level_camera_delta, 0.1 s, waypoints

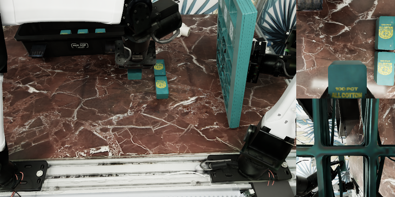R 236 426 487, -91 17 39, 15 98 -9, 50. L -37 435 469, -10 90 42, 99 6 9, 38. Camera 563, 1 78 62, 100 -1 0

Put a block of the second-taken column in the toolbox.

R503514492508490486457 L473479534505505494487
